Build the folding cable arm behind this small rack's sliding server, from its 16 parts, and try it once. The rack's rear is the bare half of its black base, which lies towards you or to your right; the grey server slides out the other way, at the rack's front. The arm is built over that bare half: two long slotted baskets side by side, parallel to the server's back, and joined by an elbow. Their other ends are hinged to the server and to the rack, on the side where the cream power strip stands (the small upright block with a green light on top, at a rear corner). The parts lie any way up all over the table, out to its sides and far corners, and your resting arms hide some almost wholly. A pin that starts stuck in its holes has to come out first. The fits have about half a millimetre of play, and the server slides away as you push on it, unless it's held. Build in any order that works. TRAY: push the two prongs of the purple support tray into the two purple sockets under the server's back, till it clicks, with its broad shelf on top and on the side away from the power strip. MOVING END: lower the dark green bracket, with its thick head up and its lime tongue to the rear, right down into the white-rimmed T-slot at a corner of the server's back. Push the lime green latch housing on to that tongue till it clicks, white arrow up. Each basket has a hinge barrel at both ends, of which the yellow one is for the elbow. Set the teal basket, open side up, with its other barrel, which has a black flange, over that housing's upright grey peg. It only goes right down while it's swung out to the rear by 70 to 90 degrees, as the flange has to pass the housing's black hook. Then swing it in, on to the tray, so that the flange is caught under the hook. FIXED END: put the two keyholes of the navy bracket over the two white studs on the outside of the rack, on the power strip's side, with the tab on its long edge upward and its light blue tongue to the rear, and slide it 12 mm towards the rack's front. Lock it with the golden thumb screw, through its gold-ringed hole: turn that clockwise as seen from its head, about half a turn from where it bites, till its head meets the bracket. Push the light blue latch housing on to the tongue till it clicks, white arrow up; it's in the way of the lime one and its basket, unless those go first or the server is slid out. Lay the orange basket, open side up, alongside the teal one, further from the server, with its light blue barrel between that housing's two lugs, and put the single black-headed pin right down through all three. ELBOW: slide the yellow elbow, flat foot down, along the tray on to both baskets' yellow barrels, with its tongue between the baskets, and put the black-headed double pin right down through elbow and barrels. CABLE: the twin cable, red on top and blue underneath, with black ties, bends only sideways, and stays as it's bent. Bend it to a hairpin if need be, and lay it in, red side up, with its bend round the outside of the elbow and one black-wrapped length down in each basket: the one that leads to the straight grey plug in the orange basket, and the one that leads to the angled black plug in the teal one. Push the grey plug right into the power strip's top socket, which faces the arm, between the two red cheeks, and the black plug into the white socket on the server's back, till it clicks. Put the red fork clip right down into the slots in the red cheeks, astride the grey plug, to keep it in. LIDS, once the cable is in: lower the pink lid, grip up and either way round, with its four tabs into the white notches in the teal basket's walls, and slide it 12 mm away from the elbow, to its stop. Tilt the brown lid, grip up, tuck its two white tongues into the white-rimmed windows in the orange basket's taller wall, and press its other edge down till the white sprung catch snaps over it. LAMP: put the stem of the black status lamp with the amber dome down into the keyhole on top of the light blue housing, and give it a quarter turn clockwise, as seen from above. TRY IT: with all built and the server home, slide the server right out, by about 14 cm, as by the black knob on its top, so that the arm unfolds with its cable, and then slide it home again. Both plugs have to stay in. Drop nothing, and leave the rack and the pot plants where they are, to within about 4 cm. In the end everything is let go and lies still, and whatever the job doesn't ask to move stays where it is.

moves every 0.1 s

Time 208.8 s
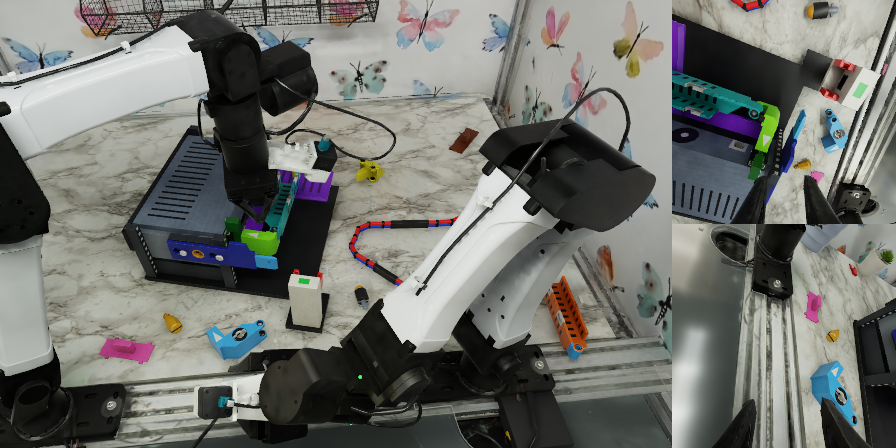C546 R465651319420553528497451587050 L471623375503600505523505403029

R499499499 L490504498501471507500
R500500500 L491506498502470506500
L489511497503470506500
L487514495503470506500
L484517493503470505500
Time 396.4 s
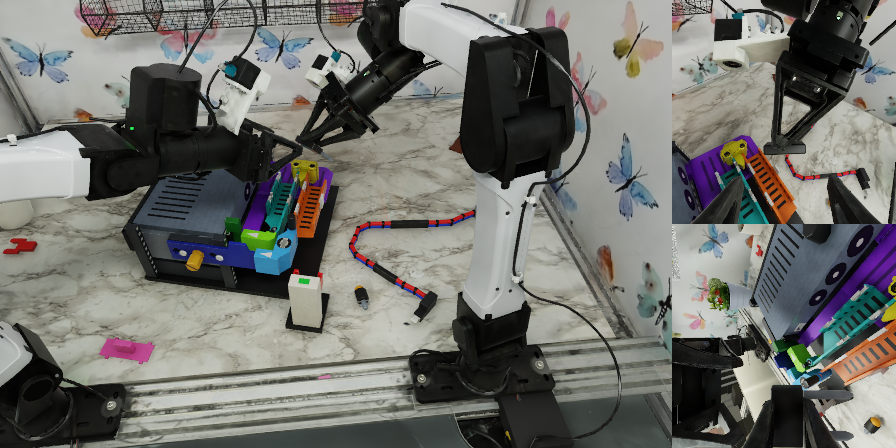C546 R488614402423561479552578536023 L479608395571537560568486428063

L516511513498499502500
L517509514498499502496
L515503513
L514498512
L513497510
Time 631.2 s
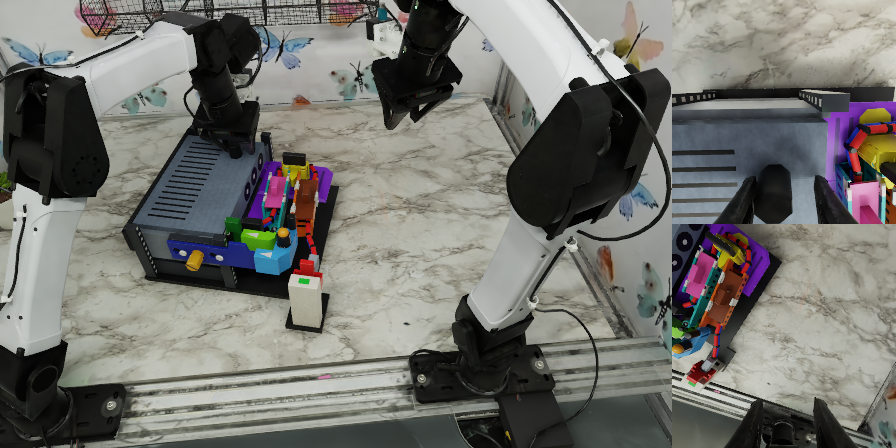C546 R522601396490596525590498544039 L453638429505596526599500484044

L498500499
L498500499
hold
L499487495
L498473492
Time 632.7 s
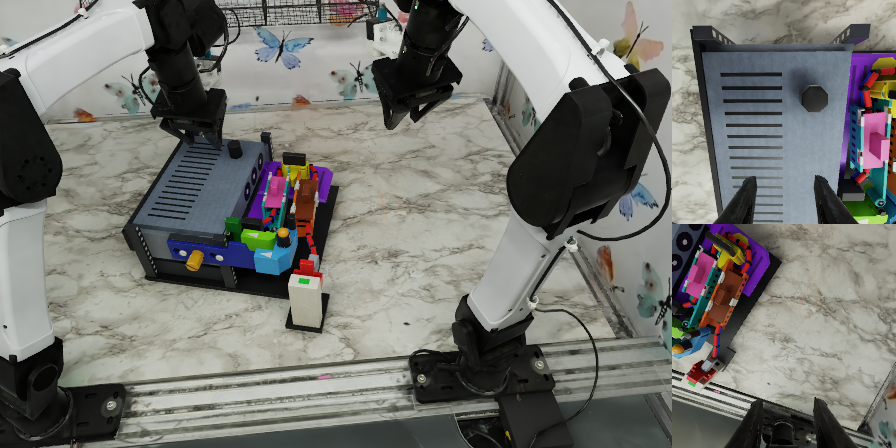C546 R522601396490596525590498544039 L442624416501597523599502485044

L495484494504501497500
L497485496504501497500
L497487496503501497500
L497489496503501497500
L498490496503501497500
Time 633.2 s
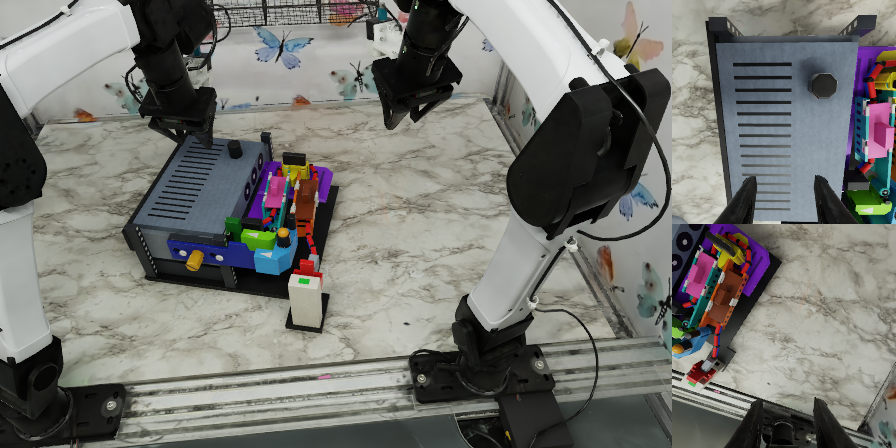C546 R522601396490596525590498544039 L439622413501597523599503485044

L500489497503501497500
L503489500504501497500
L504490502503501497500
L504491502503501497500
L504491502503501497500
L504491502503501497500
L504491502503501497500
L504492502503501497500
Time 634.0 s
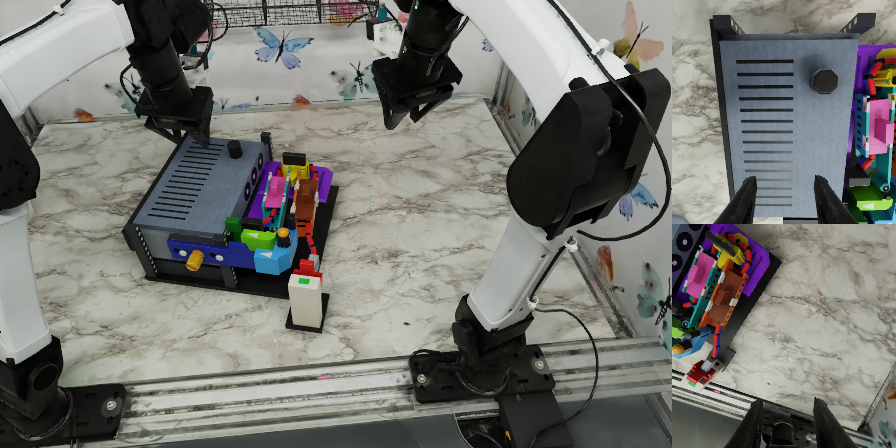C546 R522601396490596525590498544039 L438621413502597524599502484044

L503493502502501498500
L502496501
L501498501
hold
hold
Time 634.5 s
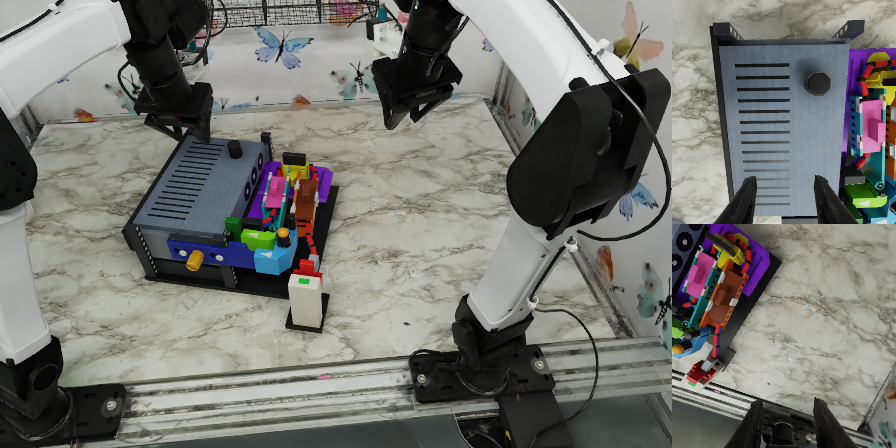C546 R522601396490596525590498544039 L439620413504597526599501484044

hold
hold
hold
hold
hold
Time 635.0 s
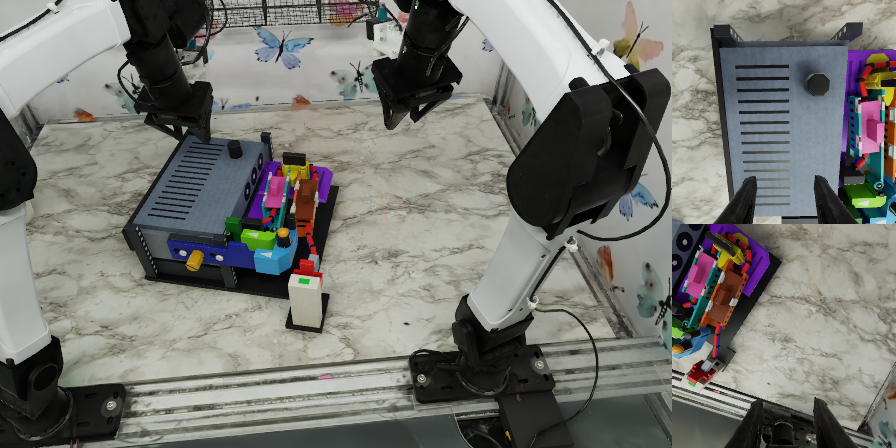C546 R522601396490596525590498544039 L439619413504596526599501484044

hold
hold
hold
hold
hold
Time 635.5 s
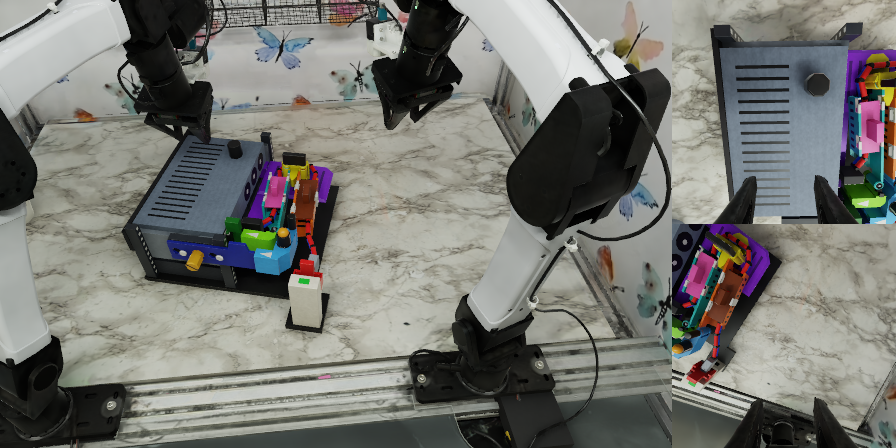C546 R522601396490596525590498544039 L439619413504596526599501484044

hold
hold
hold
hold
hold
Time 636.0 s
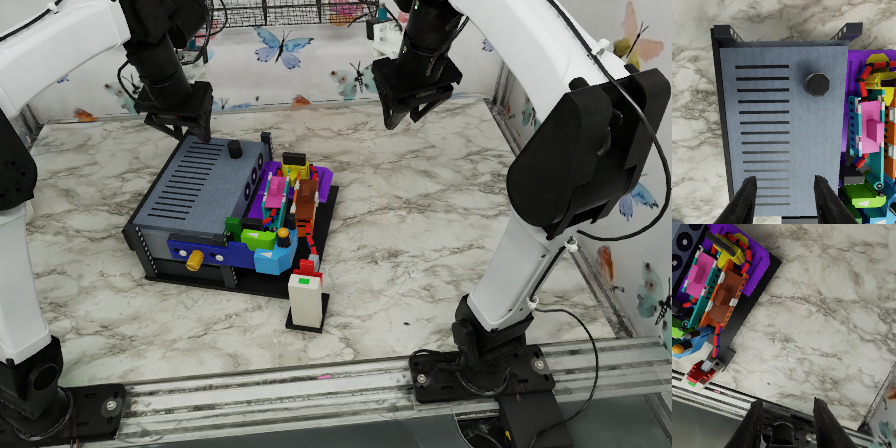C546 R522601396490596525590498544039 L439619413504596526599501484044

done
